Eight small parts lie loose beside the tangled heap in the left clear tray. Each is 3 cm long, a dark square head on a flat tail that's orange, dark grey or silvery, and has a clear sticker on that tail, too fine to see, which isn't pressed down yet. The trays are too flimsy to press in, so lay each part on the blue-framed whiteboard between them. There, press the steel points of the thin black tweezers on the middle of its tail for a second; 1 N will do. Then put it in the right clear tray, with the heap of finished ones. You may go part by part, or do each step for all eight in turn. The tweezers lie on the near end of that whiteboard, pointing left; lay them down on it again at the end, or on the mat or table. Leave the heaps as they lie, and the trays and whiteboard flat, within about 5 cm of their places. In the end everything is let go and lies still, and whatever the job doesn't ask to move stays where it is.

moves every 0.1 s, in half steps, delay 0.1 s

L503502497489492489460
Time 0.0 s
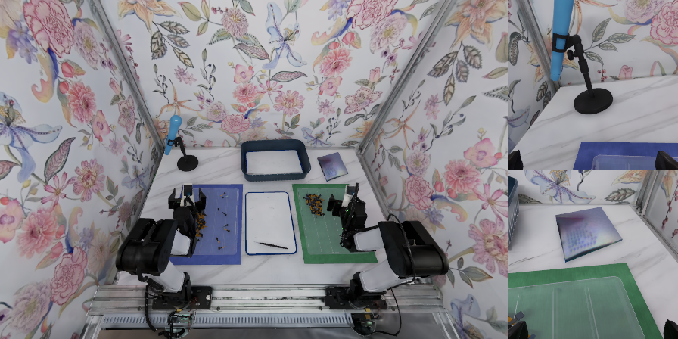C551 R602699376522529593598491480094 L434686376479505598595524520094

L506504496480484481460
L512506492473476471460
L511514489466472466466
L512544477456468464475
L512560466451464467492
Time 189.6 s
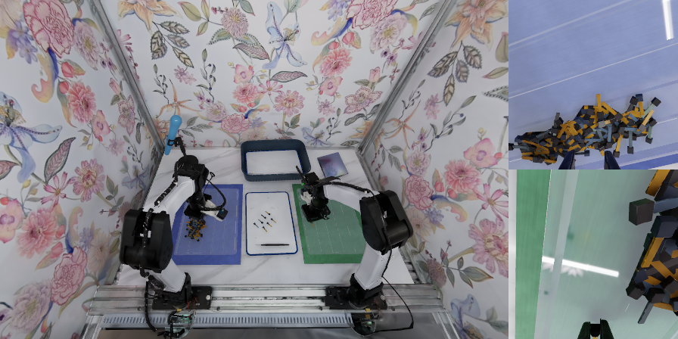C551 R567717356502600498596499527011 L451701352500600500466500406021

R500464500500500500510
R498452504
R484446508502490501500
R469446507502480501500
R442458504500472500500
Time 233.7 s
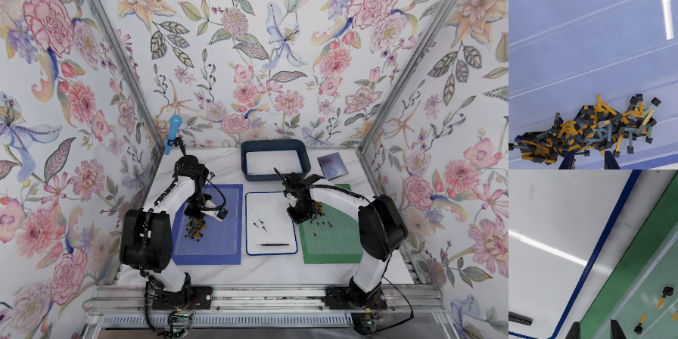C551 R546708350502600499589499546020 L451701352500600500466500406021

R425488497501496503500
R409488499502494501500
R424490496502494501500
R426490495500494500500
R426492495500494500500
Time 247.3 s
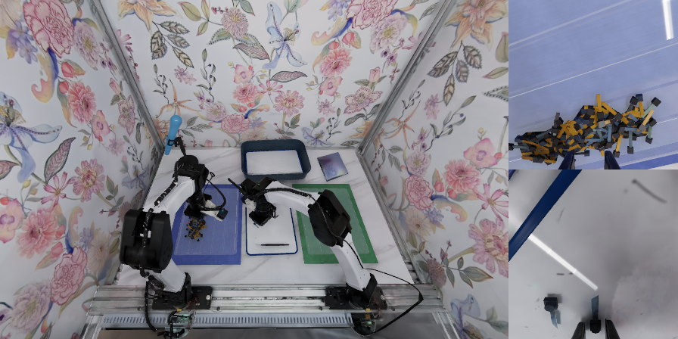C551 R513718354503600499569499573006 L451701352500600500466500406021

hold
hold
hold
R501498498500500500506
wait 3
R501486498
R501474498
R500462500
R497448501
R504442506501506503500
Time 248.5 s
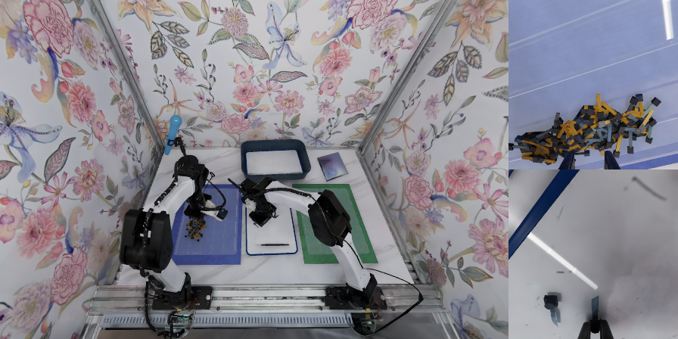C551 R513716354504600498569499573006 L451701352500600500466500406021

R513442510503512503500
R538444507503518503500
R555440508504522506500
R579446509504524506500
R586454512504524506500
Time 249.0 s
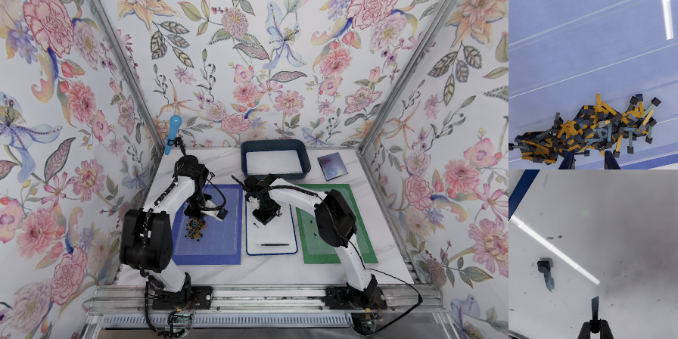C551 R521711353504600497573499568006 L451701352500600500466500406021

R575466512505520504500
R573474511507518505500
R573478511507516505500
R582478512507516505500
R558476516508510508500
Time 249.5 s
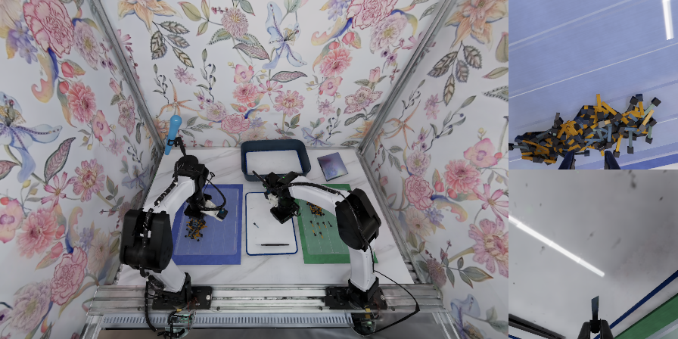C551 R538709352505600495581499558006 L451701352500600500466500406021

R558478518508508508500
R564480514508508506500
R578482511507510505500
R560480512507508505500
R559478514508508506500
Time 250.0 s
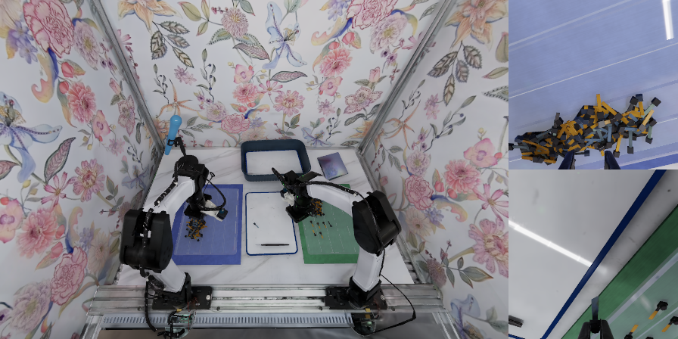C551 R553708352504600495586499551006 L451701352500600500466500406021

R564482512507508503500
R581484508507510503500
R564482512506508502500
R564482512507506503500
R567482511507506503500
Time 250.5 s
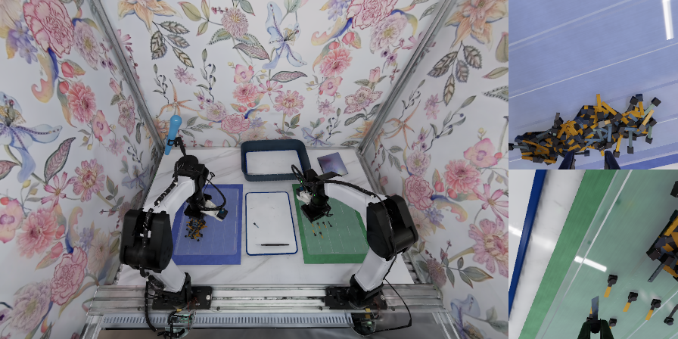C551 R566708353502600496589500546006 L451701352500600500466500406021

R583484504506508502500
R566482508506508502500
R565486510506506500500
R569490507506506500500
R572492504504508500500
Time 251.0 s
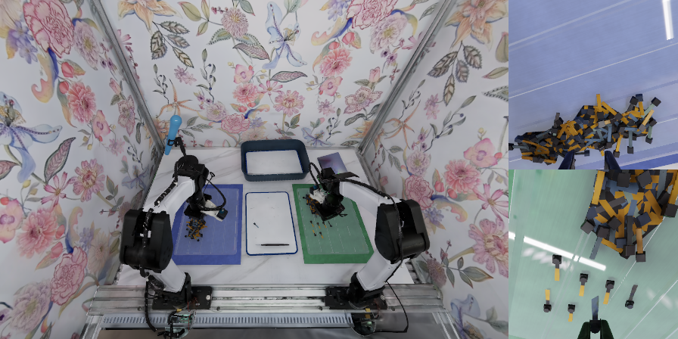C551 R579708353501600496592500540006 L451701352500600500466500406021

R576496506506512500500
R568498509506512500500
R547498507506508500500
R533500509506510500500
R524504510507512499500
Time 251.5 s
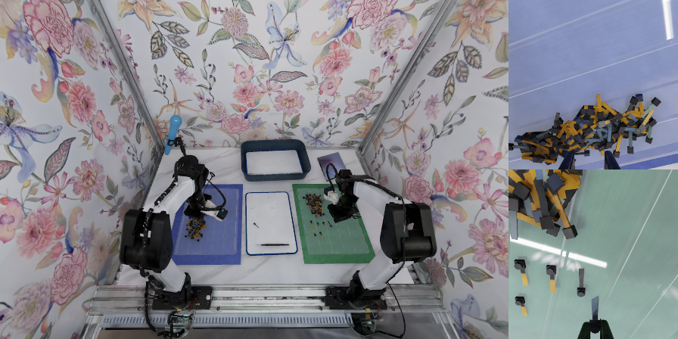C551 R592710352500600496595501531006 L451701352500600500466500406021

R518512508507510499500
R516518509504510500500
R511512509504506500500
R508512512504506500500
R507516509503506499500
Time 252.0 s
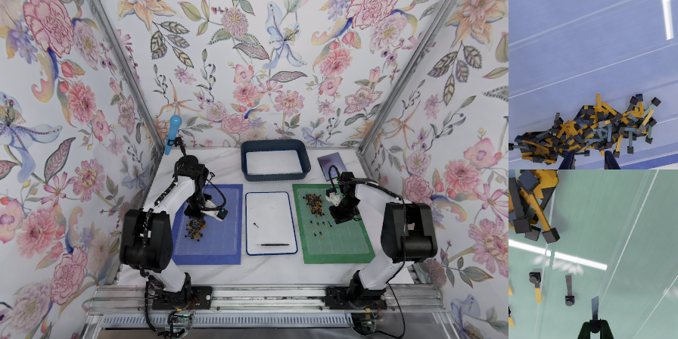C551 R593713353500600498596500529006 L451701352500600500466500406021

R506520507
R507516505
R508514508
R508514508
R506514507
